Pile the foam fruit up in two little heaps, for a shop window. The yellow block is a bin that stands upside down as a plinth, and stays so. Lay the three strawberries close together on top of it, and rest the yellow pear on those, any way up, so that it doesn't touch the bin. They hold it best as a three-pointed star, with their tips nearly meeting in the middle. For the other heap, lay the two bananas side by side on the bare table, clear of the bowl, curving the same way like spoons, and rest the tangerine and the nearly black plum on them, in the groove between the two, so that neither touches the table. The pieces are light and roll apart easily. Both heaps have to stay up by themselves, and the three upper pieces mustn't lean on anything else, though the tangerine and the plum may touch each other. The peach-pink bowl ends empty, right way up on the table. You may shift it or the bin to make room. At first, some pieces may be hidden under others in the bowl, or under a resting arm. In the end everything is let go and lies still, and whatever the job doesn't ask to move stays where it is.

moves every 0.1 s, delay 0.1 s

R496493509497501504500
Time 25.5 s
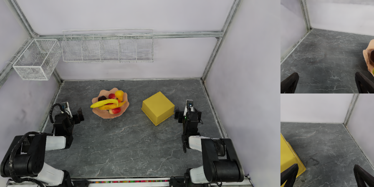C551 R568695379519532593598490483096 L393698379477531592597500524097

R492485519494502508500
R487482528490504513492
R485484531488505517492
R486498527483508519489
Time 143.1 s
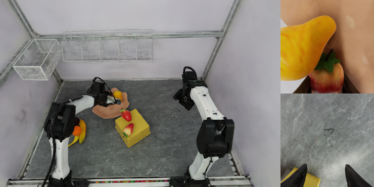C551 R559686382499595531574521437066 L445715415523576561477565428044

L500500499500500500492
L500500499500500500492
L500500499500500500495
L500500499500500500495
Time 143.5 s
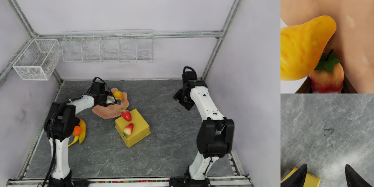C551 R559686382499595531574521437066 L445715415523576561477565428041

L497494496500500500506
L495488494
L491477488
L486465483
L488465485
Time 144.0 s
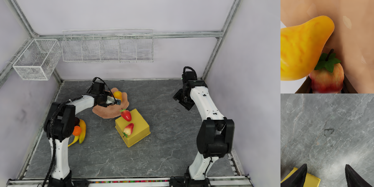C551 R559686382499595531574521437066 L445715413523577560477564427041

L491470490
L492484494
L493495493
L493497494
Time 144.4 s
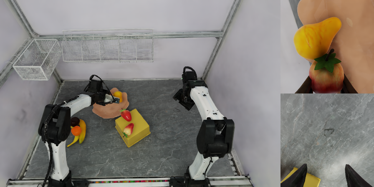C551 R559686382499595531574521437066 L444707411524575562477566428041

L493496495
L494494496
L496492498
L499492500
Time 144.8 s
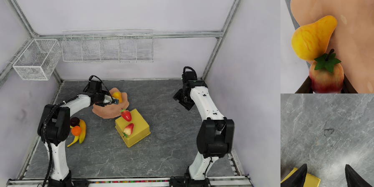C551 R559686382499595531574521437066 L443708410523576560477564427041

L501495500
hold
hold
hold
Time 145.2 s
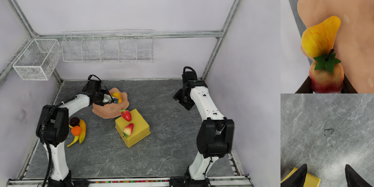C551 R559686382499595531574521437066 L443706410523576561477565428041

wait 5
L504483490493498495500
L508465478487496490500
L519449468482494487500
L529437463480492484500
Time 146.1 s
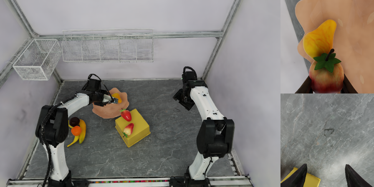C551 R559686382499595531574521437066 L443703407525580555480560423041

L537443456476490485500
L544458447471490486500
L541476446470490489500
L534487449471489492500
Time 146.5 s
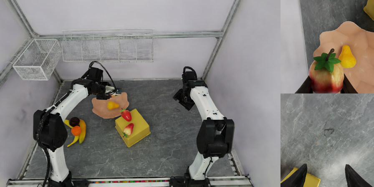C551 R559686382499595531574521437066 L455682398534582546493550414041

L529494455473489495500
L518501468478490497500
L520506471479490498500
L523511471478490499500
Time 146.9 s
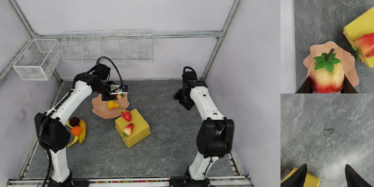C551 R559686382499595531574521437066 L466674386537587532503533406041

L530508469477490499500
L525507475481492499500
L526510473481492500500
L525513471480490501500
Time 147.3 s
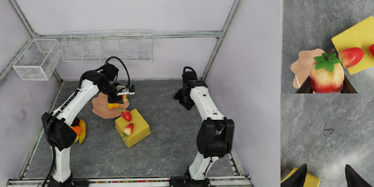C551 R559686382499595531574521437066 L474673379537590522508520402041

L531515469478489502500
L524515475482491502500
L525519474481491502500
L524524473481490503500
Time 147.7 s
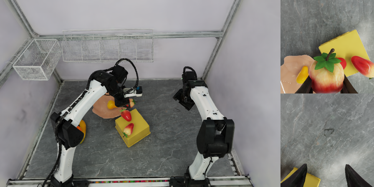C551 R559686382499595531574521437066 L483673371537592512515507401041

L527525474481489504500
L522524479483491504500
L518526482485492504500
L510526487486492504500
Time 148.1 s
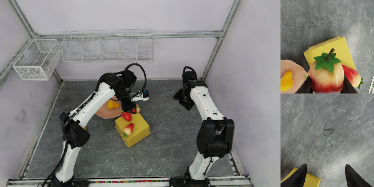C551 R559686382499595531574521437066 L492678364535594501522493403041

L507527490488492504500
L506528492488493505500
L506529493489494505500
L506527494490496504500
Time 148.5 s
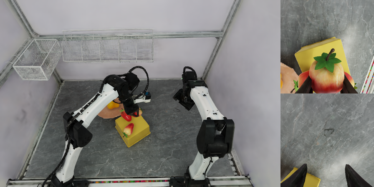C551 R559686382499595531574521437066 L493681362534594497528487405041

L506523493492496504500
L506521493492497503500
L506522494492497504500
L506523494492497504500
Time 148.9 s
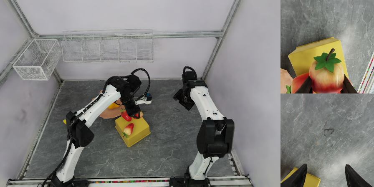C551 R559686382499595531574521437066 L494684361533594493531483406041

L505522496493498504500
L503516496495498503500
L502512497496499502500
L502511497496499502500
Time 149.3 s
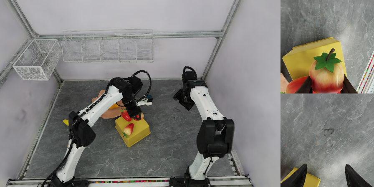C551 R559686382499595531574521437066 L495687360531595491532481407041

L502512497496499502500
L502512497496499502500
L501511497497499502500
L501510498497500502500
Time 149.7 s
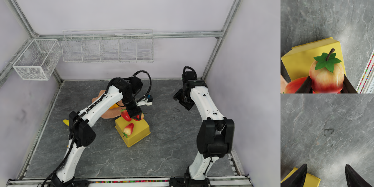C551 R559686382499595531574521437066 L495688360531594490533480408041

L500507499
L500503500
hold
L499494500
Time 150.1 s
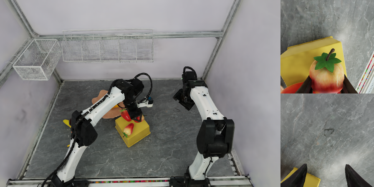C551 R559686382499595531574521437066 L496691360529595488534478409041

L500494500
L500496500
L499497500
L500497500
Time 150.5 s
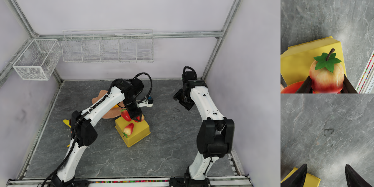C551 R559686382499595531574521437066 L496691360530595488534478408041

L500497500
L500498500
L500498500
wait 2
L500504500
L501509500501500499500
L501512500
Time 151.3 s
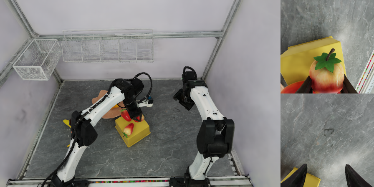C551 R559686382499595531574521437066 L496691359529595487534477409041

L502508501502500498500
L505501503504500496500
L505495504505500495500
L504495503505500496500
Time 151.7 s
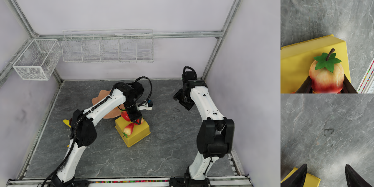C551 R559686382499595531574521437066 L495697359528595486534476409041

L504498503504500496500
L503501503503500497500
L503500502503500498500
L503498502503500498500
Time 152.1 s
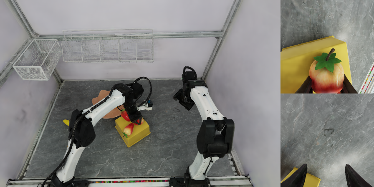C551 R559686382499595531574521437066 L495698359530595487533477409041

L502498502502500498500
L502497502
L502497502
L502497502
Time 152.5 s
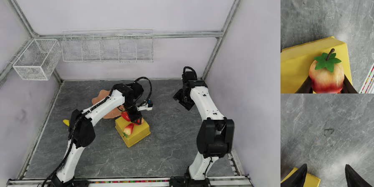C551 R559686382499595531574521437066 L496698359530595487533477409041

L501497502
L501498501
hold
hold
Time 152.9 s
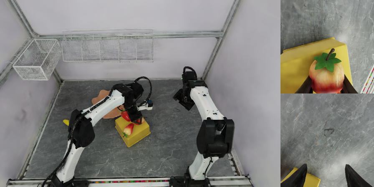C551 R559686382499595531574521437066 L496698359531594488533478408041

hold
hold
hold
L499499499500500501525
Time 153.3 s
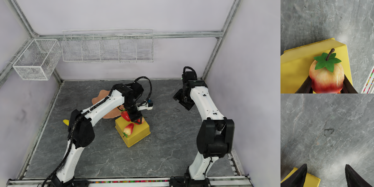C551 R559686382499595531574521437066 L496698360531594489533478408041

L499500499500500501525
L499500499500500501516
hold
hold
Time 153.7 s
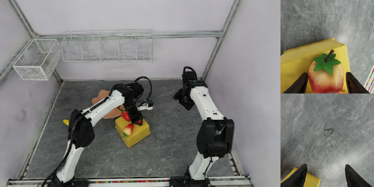C551 R559686382499595531574521437066 L496698359531594489533478408065

hold
L494488501501499500500
L490476503
L482461508503499499500
L476448513505499497500
L465456519505498498505
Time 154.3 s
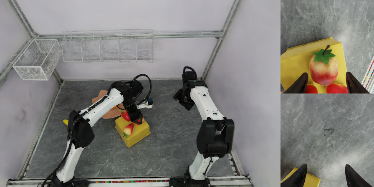C551 R559686382499595531574521437066 L495689361533594491533480408065

L459467522504497500505
L458479522503498501500
L471490515
L472497516502500502505
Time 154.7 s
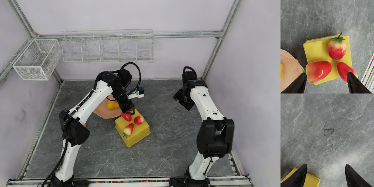C551 R559686382499595531574521437066 L483678368535594498538483409069

L470500520503500502505
L464501526504499501500
L470501523504499501500
L469506524505499501505
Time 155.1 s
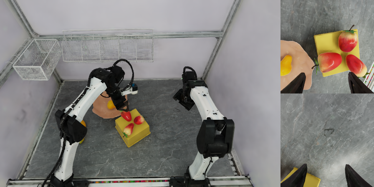C551 R559686382499595531574521437066 L474678374534594501541485410073

L471510524505500501505
L468513528506500501500
L476509526506500500500
L474513528506499500500
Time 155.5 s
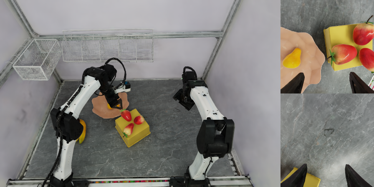C551 R559686382499595531574521437066 L466681379533594503543487411077

L475517528506500501500
L472523530506500501500
L478518526506500501500
L477523527506499501500
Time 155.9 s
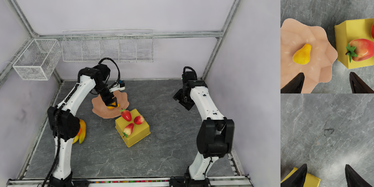C551 R559686382499595531574521437066 L458685385532594506546490412077

L479527527506499501500
L477531528506499501500
L480524526506499501500
L483523525506499501500
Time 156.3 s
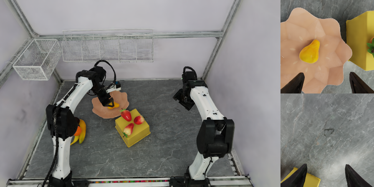C551 R559686382499595531574521437066 L451692390531595510549493413077

L489524522505500501500
L491527518504500502500
L491527516503500502500
L491526515
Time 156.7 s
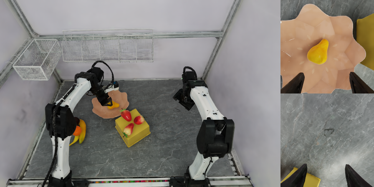C551 R559686382499595531574521437066 L448697395530594515550497414077

L491523514
L492523514
L492525512500500501500
L492528510
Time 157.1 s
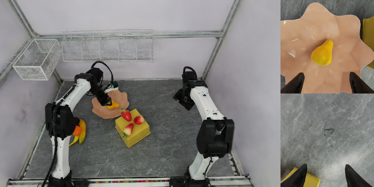C551 R559686382499595531574521437066 L447697397530594518551500414077

L492531509499500502500
L493528508
L494525508
L495522508
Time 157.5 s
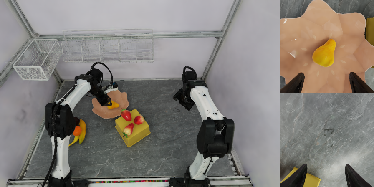C551 R559686382499595531574521437066 L446700398530594519551501414077

L495522507
L495522506
L495522506
L495520505
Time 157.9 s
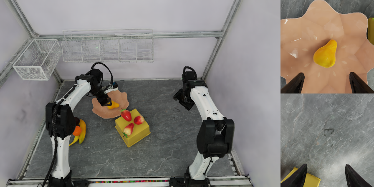C551 R559686382499595531574521437066 L446701398529594519551501414077

L497512503
L499503501
L500498500
L501498499
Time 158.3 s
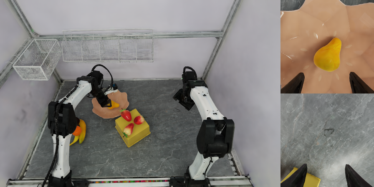C551 R559686382499595531574521437066 L445706400528594517551500414077

L501498499
L500498498
L501497499
L500498499
L500497499
L501497499
L500497499
L501497499
L500497499
L501497499
L500497499
L500497499
L500497499
L500498499
L504510502501499502500
L508521505502498504500
L509529508502497504500
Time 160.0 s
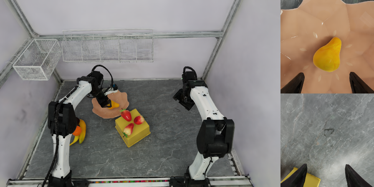C551 R559686382499595531574521437066 L445707399527595516551500414077

L511532511503498503500
L510530513502498502500
L506531512
L503529509
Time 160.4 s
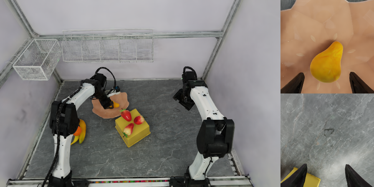C551 R559686382499595531574521437066 L447711400525595519551504414077

L502523507
L502518505500498500495
L502517504499498500495
L502517503499498501492
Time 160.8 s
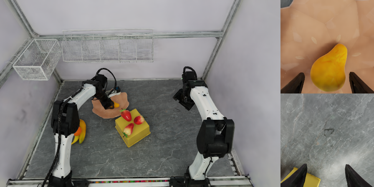C551 R559686382499595531574521437066 L447714401525595520552504415075

L502515503499499501492
L501515502499499501492
L501512501499499500492
L500506501499500500492
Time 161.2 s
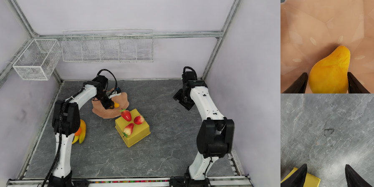C551 R559686382499595531574521437066 L448718402524595519553504415063

L500502500500500500492
L500500501500500500492
L500499500500500500492
L500499500500500500492
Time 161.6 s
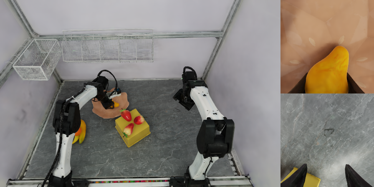C551 R559686382499595531574521437066 L448718402524595519553504415053

L500499500500500500492
L500499500500500500492
L500499500500500500495
L500499500500500500495
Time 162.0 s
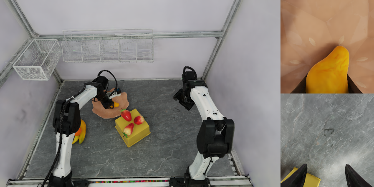C551 R559686382499595531574521437066 L448718402524595519553504415050

L499492500500500500506
L499485499
L499472499
L498460498
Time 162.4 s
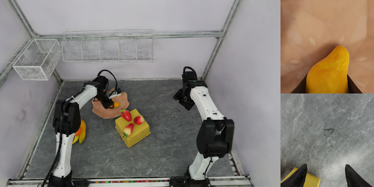C551 R559686382499595531574521437066 L448716402524595519553504415050

L498465498
L498476495
L497487493
L497489494
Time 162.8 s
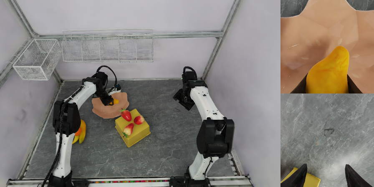C551 R559686382499595531574521437066 L448711403524595519553504415050

L498488496
L498488498
L499488499
L499488500
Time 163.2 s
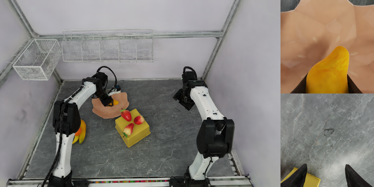C551 R559686382499595531574521437066 L448711401523596517553502415050

L500488501
L500489502
L501492502
L501497501
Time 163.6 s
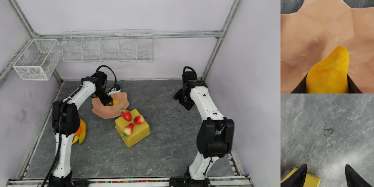C551 R559686382499595531574521437066 L448708401524595518553503415050

hold
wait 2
L504482495500496501500
L508463489501493502500
L516448479502489503500
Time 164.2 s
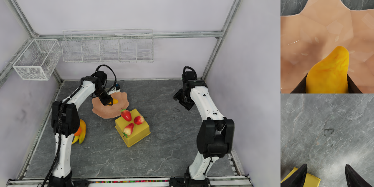C551 R559686382499595531574521437066 L448706401523595519554504416050

L523439470503487503500
L528444462503485502500
L528454459502483502500
L524470462501482501500
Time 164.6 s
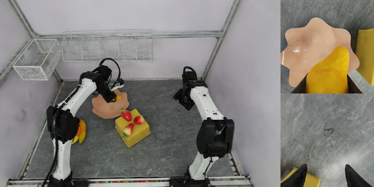C551 R559686382499595531574521437066 L457686393520594527561510421050

L520485464500483501500
L516495468499483502500
L517498470500484501500
L520498471501484500500
